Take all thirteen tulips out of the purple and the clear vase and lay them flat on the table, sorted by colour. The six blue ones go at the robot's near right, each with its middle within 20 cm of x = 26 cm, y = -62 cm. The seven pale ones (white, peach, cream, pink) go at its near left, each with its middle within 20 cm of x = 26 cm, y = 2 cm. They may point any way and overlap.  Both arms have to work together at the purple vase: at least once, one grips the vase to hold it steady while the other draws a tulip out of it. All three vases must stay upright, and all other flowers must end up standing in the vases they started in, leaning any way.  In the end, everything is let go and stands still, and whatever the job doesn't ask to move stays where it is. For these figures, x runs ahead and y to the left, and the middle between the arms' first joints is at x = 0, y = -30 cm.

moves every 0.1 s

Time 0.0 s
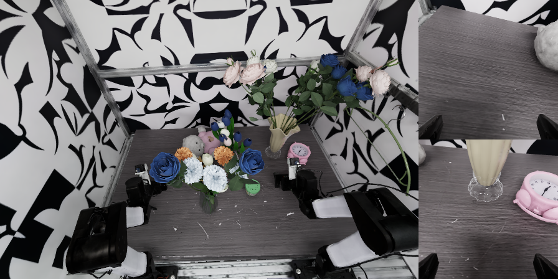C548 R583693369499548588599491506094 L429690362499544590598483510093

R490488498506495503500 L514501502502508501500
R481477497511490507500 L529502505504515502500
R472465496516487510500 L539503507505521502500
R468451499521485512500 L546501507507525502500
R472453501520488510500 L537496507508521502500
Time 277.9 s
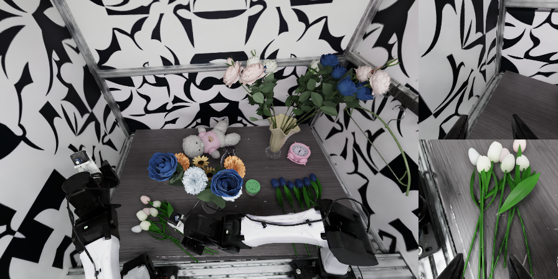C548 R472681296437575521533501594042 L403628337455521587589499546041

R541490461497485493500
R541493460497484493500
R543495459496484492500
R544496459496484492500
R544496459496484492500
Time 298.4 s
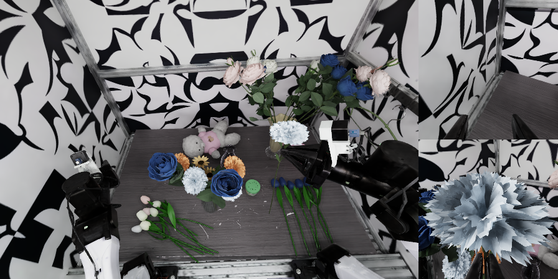C548 R540592322414502552552506585004 L403628337455521587589499546041

hold
hold
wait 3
R499493513501498501500 L506504502499506500500
R497487527501497503500 L511509503499511500500
R496481536502496504500 L517514505499516500500
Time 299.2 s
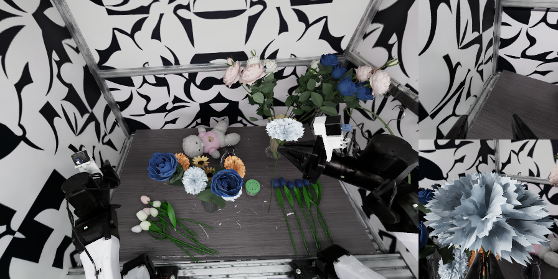C548 R539593326414504551551507586004 L404628337458521588590498543041

R495473538503495506500 L519518506498518500500
R496466532506493507500 L523516508498520500500
R496462529508493507500 L524513508499521500500
R496459527509493508500 L524513508500522500500
R494459527508493508500 L524515507500522501500
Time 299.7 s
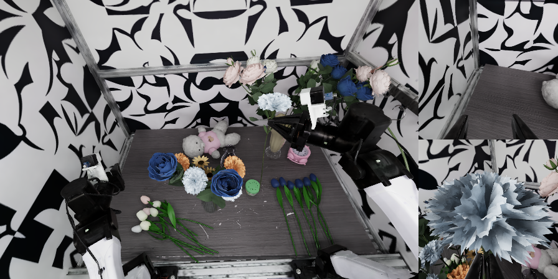C548 R536588345412502548548512587004 L410634339476523594597497525041

R494463528507493508500 L524515507499522501500
R488460524508493508500 L525516507499522501500
R483458519508494510500 L525516507499523500500
R481458513508494510500 L524516506499521500500
R476457505508494510500 L525516506499522500500
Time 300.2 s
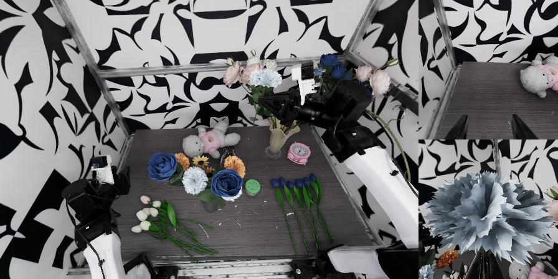C548 R529577357409491540539513591004 L418640342501525597600497499041

R473456501508495510500 L527517506499523501500
R476461499507497509500 L523515504500521501500
R475466495506498508500 L525517504499522501500
R472470493505499507500 L527518504500524501500
R479476494504499505500 L522514503500520500500
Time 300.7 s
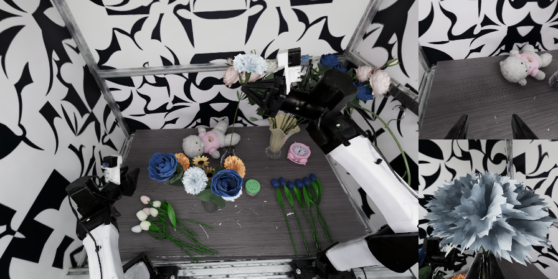C548 R516566355407481531530510595004 L424647345524528593597496476041

R478480491503500504500 L526516502500522500500
R476483489502500503500 L529516502500525501500
R470485488502500501500 L533520503500529501500
R465489487501499499500 L536520503500531500500
R467496495500500497500 L537515503501531500500
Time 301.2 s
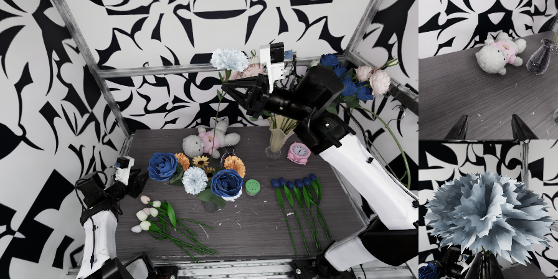C548 R503560347406478525523509597004 L432656347548531582587494451041

R467502502499500495500 L536510502502531501500
R467507506498500493500 L536510502502531500500
R467509507498500492500 L536512500502531499500
R469514506498499491500 L537514499501531498500
R471518505498498491500 L537514497500531497500
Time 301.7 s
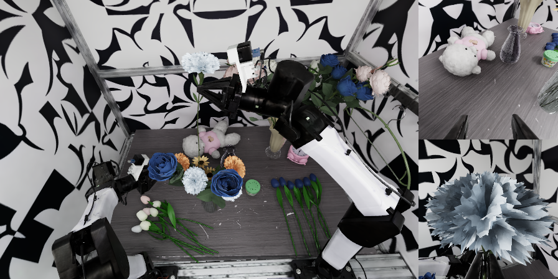C548 R488562346403485521520509598004 L443663352573533560565496424041

R476524505498497491500 L537513497500531497500
R479528505498496491500 L537512495500530496500
R481529504499495491500 L541508494500530493500
R482526502500494492500 L541504493499528491500
R487517499501495495500 L533498492498521491500
